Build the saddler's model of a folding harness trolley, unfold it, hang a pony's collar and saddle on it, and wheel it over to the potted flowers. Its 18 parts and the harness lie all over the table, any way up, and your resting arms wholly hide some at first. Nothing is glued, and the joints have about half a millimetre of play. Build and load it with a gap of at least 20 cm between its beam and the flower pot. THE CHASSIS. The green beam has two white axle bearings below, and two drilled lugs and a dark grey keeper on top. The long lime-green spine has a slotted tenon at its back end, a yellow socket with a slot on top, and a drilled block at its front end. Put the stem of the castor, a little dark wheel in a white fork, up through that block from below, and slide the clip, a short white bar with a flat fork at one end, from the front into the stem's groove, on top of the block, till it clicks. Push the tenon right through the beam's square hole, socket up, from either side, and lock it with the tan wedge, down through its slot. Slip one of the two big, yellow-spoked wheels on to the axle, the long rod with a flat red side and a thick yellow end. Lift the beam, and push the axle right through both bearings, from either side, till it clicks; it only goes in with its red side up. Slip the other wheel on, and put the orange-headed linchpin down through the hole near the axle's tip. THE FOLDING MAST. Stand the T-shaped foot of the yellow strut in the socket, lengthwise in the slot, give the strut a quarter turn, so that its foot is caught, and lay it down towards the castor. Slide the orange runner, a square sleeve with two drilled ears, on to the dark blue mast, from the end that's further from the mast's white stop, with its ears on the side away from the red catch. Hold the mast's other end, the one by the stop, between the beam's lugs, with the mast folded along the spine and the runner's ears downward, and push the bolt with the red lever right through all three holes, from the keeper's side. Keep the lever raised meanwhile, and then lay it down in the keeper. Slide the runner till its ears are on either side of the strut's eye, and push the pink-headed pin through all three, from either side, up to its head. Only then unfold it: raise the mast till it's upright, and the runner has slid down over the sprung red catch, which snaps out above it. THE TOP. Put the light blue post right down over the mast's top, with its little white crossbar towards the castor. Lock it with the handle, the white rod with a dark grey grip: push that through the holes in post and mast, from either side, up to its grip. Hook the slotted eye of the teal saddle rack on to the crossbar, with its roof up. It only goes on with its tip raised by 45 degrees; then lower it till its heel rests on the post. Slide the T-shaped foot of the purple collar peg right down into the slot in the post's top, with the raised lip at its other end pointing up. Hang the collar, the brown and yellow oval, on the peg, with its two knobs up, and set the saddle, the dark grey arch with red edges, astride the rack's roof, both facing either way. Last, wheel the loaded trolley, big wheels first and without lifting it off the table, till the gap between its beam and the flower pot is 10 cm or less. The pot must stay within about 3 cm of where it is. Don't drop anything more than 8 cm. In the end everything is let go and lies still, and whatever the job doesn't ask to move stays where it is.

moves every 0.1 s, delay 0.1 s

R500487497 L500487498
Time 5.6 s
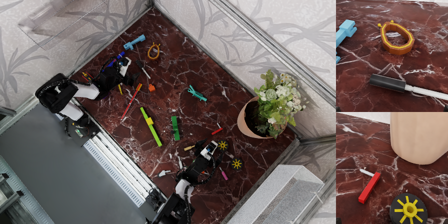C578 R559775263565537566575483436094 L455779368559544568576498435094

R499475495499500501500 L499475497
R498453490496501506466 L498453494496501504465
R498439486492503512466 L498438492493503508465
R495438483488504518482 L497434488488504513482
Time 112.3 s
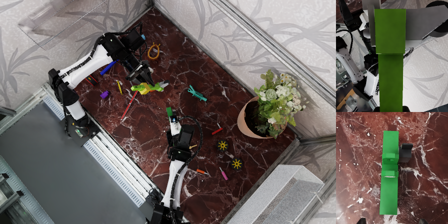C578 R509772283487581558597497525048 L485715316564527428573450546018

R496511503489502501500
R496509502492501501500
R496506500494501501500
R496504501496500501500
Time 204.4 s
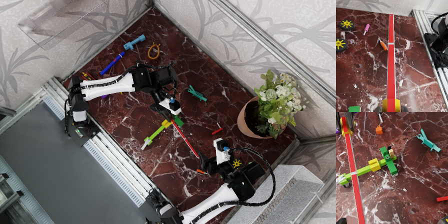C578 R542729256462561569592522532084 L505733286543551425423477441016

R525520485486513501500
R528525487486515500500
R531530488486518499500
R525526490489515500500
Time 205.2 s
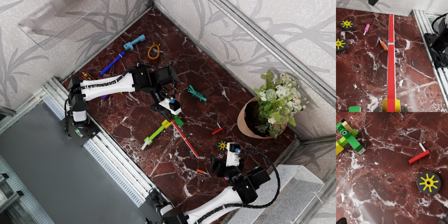C578 R557745250483578560597523499084 L505733286543551425423477441016

R523525500493519493500
R520524504494519492500
R519527508495521491500
R514523506496518493500
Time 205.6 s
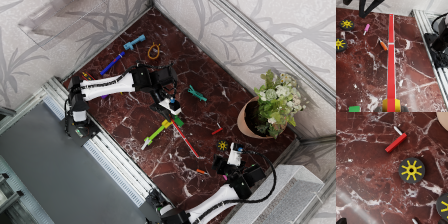C578 R563756249497584554596518478084 L505733286543551425423477441016

R514526509497520493500
R516524511497521492500
R512523511498519493500
R510520511499518493500
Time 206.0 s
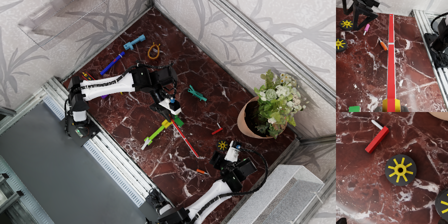C578 R565766252508587548592512463084 L505733286543551425423477441016

R511517510500517492500
R508516510499515493500
R506513510500513494500
R507510508500512495500
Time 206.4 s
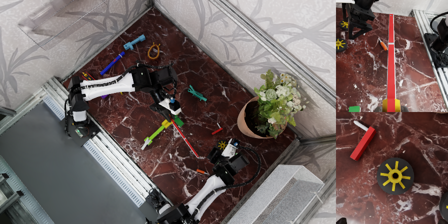C578 R566772255519588544587506451084 L505733286543551425423477441016

R505510504500510496500
R503511503500509497500
R501512503499508498500
R500512504499508498500
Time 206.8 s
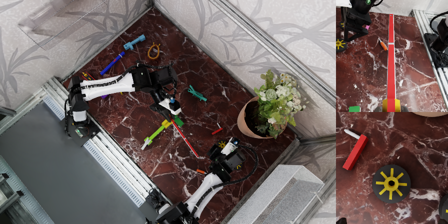C578 R567774256525587543583503445084 L505733286543551425423477441016

R500513505499508498500
R500514504499508498500
R500513502499507499500
R500509500500505499500
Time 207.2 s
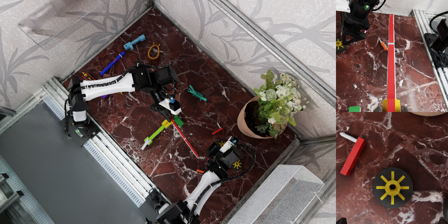C578 R567776258529587541580501441084 L505733286543551425423477441016

R501507499500504499500
R500507499
R499506499
R499506499
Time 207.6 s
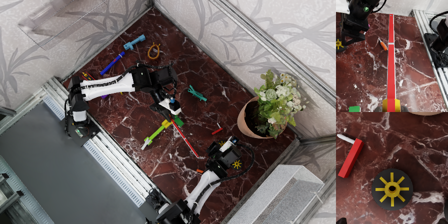C578 R567776258530586540579501439084 L505733286543551425423477441016

R498505500
R499503501
R500501501
hold
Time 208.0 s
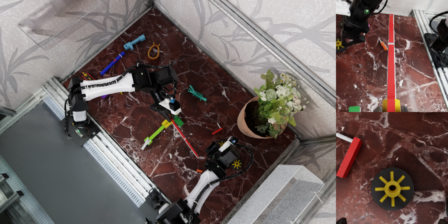C578 R567777258531586540578501438084 L505733286543551425423477441016

hold
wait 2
R502506502
R504510504
R506513507
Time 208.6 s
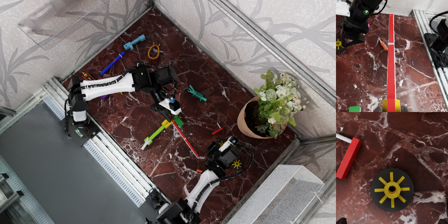C578 R567779258531586539578501437084 L505733286543551425423477441016

R506512508
R507511509
R508509510
R508509510
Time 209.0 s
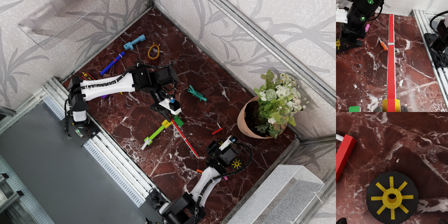C578 R568784260530587538578501437084 L505733286543551425423477441016

R508507509
R507504509
R507502509
R507501509
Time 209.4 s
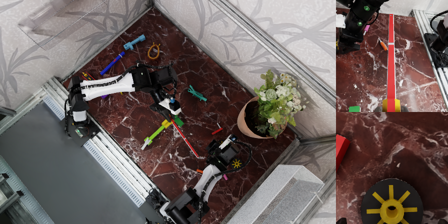C578 R569788261530588538578501437084 L505733286543551425423477441016

R507501508
R507500508
R507499508
R507497507
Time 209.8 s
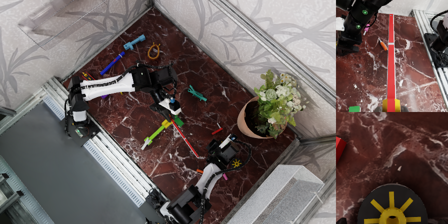C578 R570791262530588538578501437084 L505733286543551425423477441016

R506495507
R505493506
R505493506
R505493505
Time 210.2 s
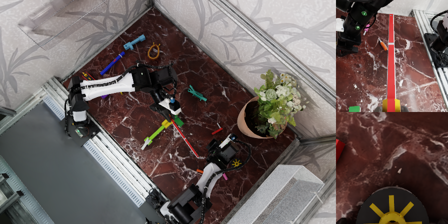C578 R570792263530587538578501437084 L505733286543551425423477441016

R505493505
R505494505
R503495504
R501498502
hold
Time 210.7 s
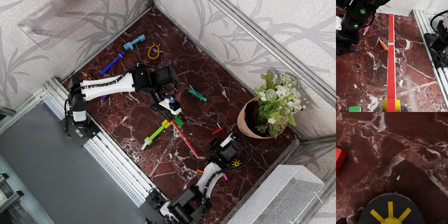C578 R572790264531586540578501437084 L505733286543551425423477441016

hold
R500501500500500501460
R500500499500500501460
R500500499500500500460
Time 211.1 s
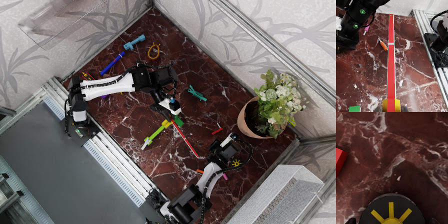C578 R572790264531586540578501438062 L505733286543551425423477441016

R500500499500500500460
R500500499499500500460
R500500499500500500460
hold
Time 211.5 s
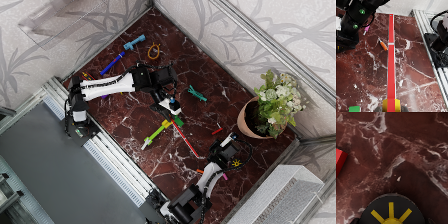C578 R572790264531586540578501438059 L505733286543551425423477441016

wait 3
R500497499 L498497502498498502490
R500493500 L496494504496495503490
R500490500 L490499504492491506490
R500486500 L485504502488488507490
R501482500 L482513503485487508490
R502479501 L483518505483486507490
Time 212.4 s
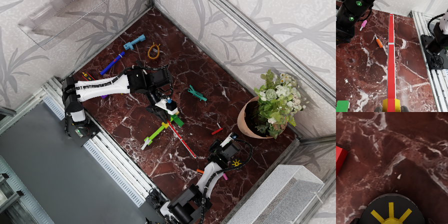C578 R571790264530587538578501438059 L500735285544549425429468438016

R502477500502501502490 L485524506482486507490
R502475500503503505490 L486526506482487506490
R501478500504503505490 L495514505487490502490
R496478497505505511490 L497512505488491501490
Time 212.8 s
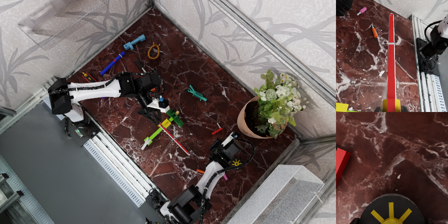C578 R572787264528588537578502437059 L491747286548543424443449435016

R490477494505506516490 L496513505487491501490
R486473494506508520490 L495516505487492503490
R483472493506509523490 L498514506487493503490
R477475491505509525490 L505502506492495500490
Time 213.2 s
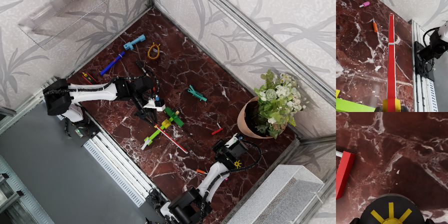C578 R571783263518591538572514432059 L487754286552537423451439438016

R474476490505510526490 L506497505495497498490
R471477489504510526490 L506495504497498498490
R470477489504511527490 L505497504
R470476489504511527490 L503499504
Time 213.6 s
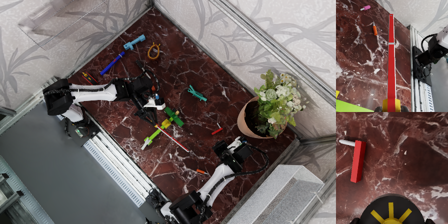C578 R566778260502592540559531426059 L487754286554533423453436439016

R471475490504512527490 L502500504
R470476490504512527490 L502501503
R470476490504512527490 L501502502
R469477490503512527490 L501503501
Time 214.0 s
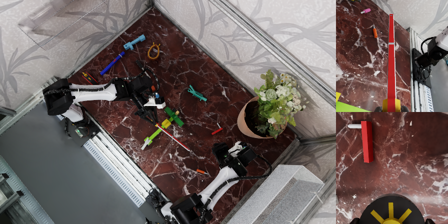C578 R560773258486589542541544420059 L488753287556532423453436440016

R470476491503513526490 L500503501
R470475492503513526490 L500503500
R470475492503513527490 L500503500
R471473492503514526490 L500503500
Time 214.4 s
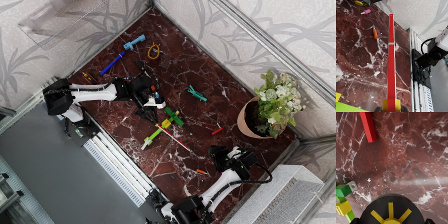C578 R554770255471584545520551417059 L488753287556531423453436440016

R471473492503514526490 L500503500
R470473493503514526490 L500502500
R469473493503514527490
R468474493502514527490
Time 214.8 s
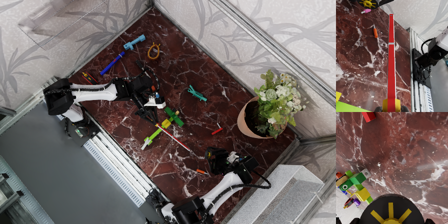C578 R549766253460577550498554416059 L488754287556531423453435440016

R467475492501514528490
R468476493501514529490
R469476494501515529490
R470477495501515529490
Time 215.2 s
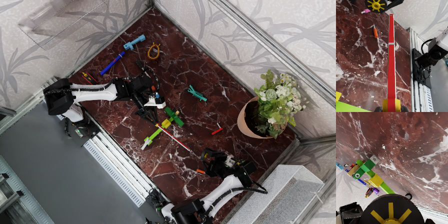C578 R543763251451567555476550417059 L488754287556531423453435440016

R470477496501515529490
R473478499501515527490
R475479500501514526490
R479481502501512522490
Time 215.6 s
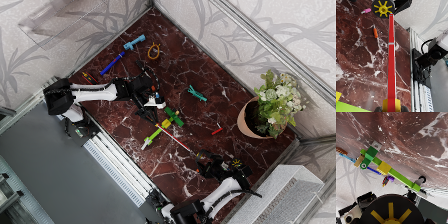C578 R537760251445557561455542421059 L488754287556531423453435440016

R482482503502510518490
R484484504502507514490
R484485505502505510490
R487486504503503507490
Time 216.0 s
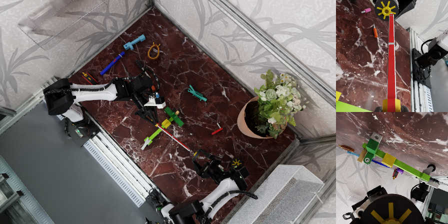C578 R534759251443550565444534425059 L488754287555532423453435440016

R485487505503502505490
R485488505503502505490
R485489505503502505490
R488489503503501505490
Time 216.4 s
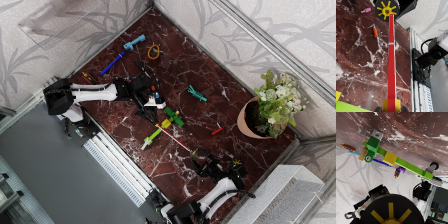C578 R532758253443549566443534425059 L488754287555532423453435440016

R490489502503501505490
R491489501502501505490
R491489501502501505490
R491489501502501504490
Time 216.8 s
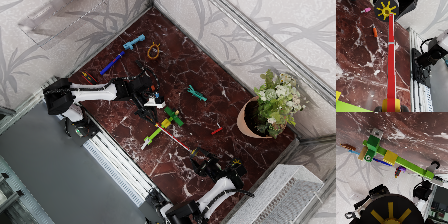C578 R532758253443549566442534426059 L488754287555532423453435440016

R491490500502501504490
R492493499501501504490
R495497498500500503490
R497500499
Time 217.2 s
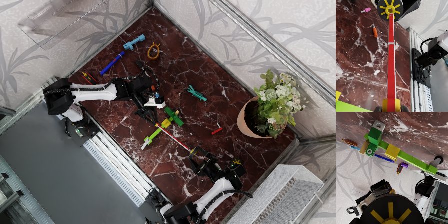C578 R530756254443546568441534427059 L488754287555532423453435440016

hold
hold
hold
hold
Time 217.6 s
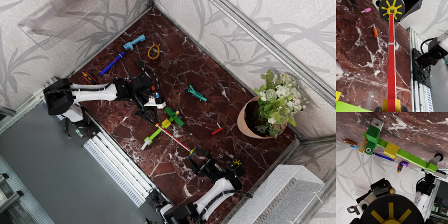C578 R529755253442545568440533427059 L488754287555532423453435440016

R499502500500500500490
R498502500
R497503500501501501490
R497502501
R498501501
R499500502503502498490
